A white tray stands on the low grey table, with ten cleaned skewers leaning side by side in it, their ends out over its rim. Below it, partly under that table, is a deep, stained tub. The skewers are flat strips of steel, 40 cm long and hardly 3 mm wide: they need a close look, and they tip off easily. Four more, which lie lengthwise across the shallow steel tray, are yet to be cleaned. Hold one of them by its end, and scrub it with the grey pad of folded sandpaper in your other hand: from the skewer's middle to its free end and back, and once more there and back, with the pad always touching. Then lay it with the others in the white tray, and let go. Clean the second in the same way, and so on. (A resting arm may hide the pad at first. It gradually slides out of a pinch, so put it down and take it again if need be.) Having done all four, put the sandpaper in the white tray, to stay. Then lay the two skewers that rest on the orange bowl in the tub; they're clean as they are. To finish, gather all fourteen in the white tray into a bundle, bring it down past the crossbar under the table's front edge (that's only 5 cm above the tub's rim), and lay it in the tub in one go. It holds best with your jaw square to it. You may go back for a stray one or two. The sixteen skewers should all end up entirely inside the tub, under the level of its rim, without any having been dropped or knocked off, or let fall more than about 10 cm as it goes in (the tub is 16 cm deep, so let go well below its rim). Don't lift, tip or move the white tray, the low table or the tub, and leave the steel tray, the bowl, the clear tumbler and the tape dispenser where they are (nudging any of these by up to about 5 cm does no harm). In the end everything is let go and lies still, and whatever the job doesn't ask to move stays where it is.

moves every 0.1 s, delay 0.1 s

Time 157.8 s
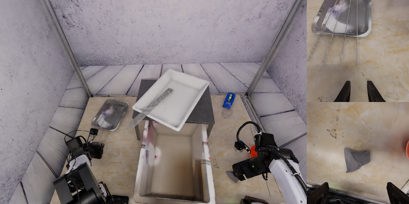C548 R594699314495599514596500529095 L420708358517566573598498480025

R498540507500496500495 L499511520
R499531509502497499500 L497505518504498502500
R500525511503498499500 L496503518505498502500
R499521510504498499500 L497502518505499502500
R498521508 L498503517504499502500
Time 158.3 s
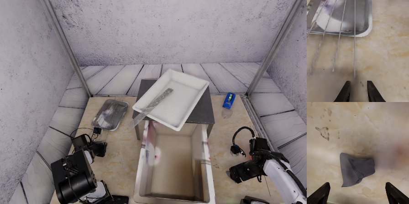C548 R594711315495599513595501531091 L421714363518568571598496479025

R498516505 L497500514504499502500
R498514505 L496497515504499503500
R498513503 L496497514504499502500
R497515501 L497499514503499502500
R496515501 L497500513503499502500
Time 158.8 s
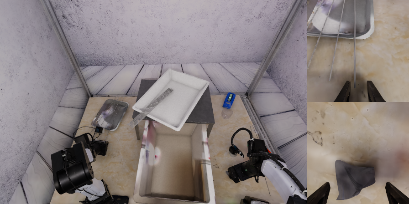C548 R595715317495599515595500532091 L422717366519567572598496478025

R496516501 L498500514503499502500
R497514501 L497498513503499502500
R497511500 L497496510503499502500
R497508499 L496495508503498502500
R497506498 L497496506503499501500
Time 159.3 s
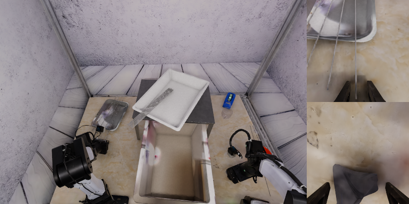C548 R594718318495599515595500533091 L422718369518567572598497478025

R497506497 L498496505503499501500
R497506497 L498497505
R498505497 L499497504
R499504498 L499499502
R499502500
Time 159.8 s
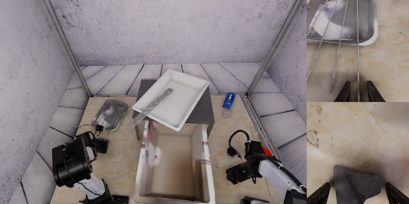C548 R594719317495599515594500533091 L421717370517566574598498479025

hold
hold
hold
hold
R501500499499501500495 L500501499499500500495
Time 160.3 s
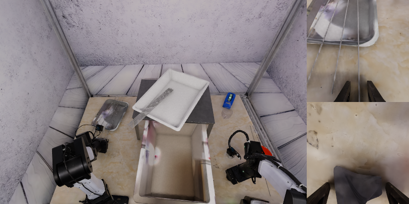C548 R593720317495599514594500533091 L421717370517565574598499479025

R501500500499500500495 L501501499499500500495
R501500500500500500494 L500501499499500500494
R501499501500500500494 L501501499499500500494
R501499501500500500494 L501501499499500500494
R501499501500500500494 L501501499499500500494
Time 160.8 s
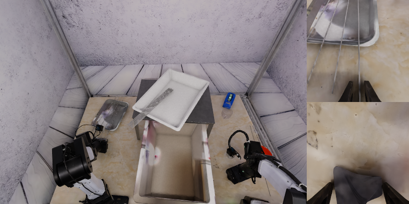C548 R593720317495599514594500533082 L421717370516565574598499479016

R500499501501500500494 L501501499499500500495
R500499501501500500494 L501500499500500500495
R500499501500500500494 L501500500500500500495
R500499501500500500494 L500500500500500500495
R500499501500500500494
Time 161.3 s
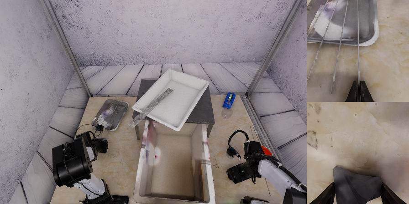C548 R593720317495599514594500533071 L421717370516566574598499479003

R500499501500500500494
R500499501500500500494
R500499501500500500494
R500499501500500500494
R500499501500500500494
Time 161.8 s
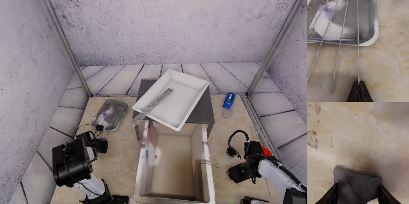C548 R593720317495599514594500533060 L421717370516566574598499479002

R500499500500500500494
R500500499500500500494
R500500499500500500494
R500500499500500500494
hold
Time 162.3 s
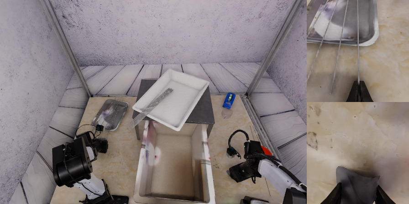C548 R594720318495599514594500533050 L421717370516566574598499479002

hold
hold
hold
hold
R501487497 L500484498
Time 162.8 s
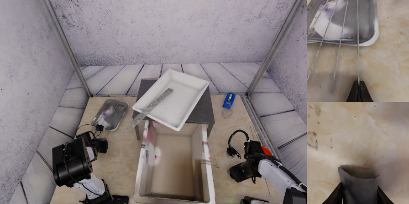C548 R594720318495599514594500533048 L421717370516566574598499479002

R501473495 L499468496
R502460495501499499500 L500449493
R502456493501499499500 L501439492500499500500
R501456490501496496500 L508439486498498498500
R501456488502494493500 L513444480495496497500
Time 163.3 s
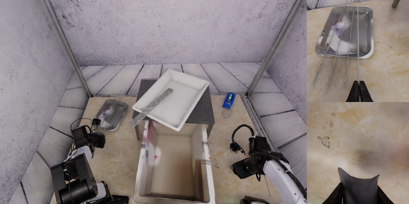C548 R594707319496598520594497533048 L421699371514562577598503480002

R500453491505491490495 L515446477493495496500
R500451495507489488495 L516446478492494496500
R498449501509486488494 L515444478492493496500
R498449506511484489494 L514444478493492496500
R497448511512482489494 L513444477493491497500
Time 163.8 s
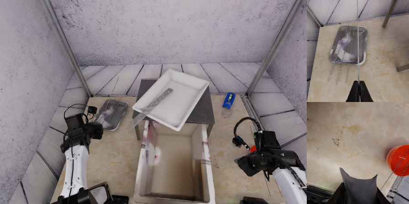C548 R592686319502594533589483543041 L426670367512561579599502484002

R497448514513481489494 L512444478494490497500
R496448518514481488494 L513443478494491498500
R496449522515481487494 L514443477494492498500
R495451526516482486494 L522449475494496498500
R495451530517483485494 L529457474493500499500
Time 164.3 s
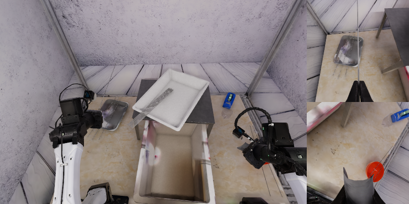C548 R589663325502585553574464557031 L434641361508560579599501489002

R496457531516486486494 L534475474492505499500
R498460532516488487494 L533488476493507500500
R499462532516490488494 L531497479493508501500
R500471525513493491494 L519500486495505501500
R498469526514493491494 L521497487497506501500
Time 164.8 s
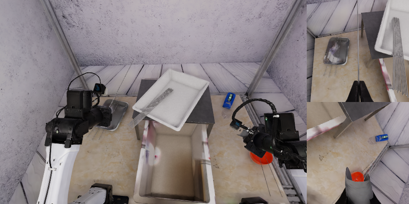C548 R587649333501576565558447562023 L450630353520564574597499474002

R496467528515492491494 L525496487499509501500
R494462530517491490495 L533494486500512501500
R490458532519490490507 L534494484500514500500
R486458532520488490500 L533494482500514500500
R486463529518490491500 L527496484500512500500
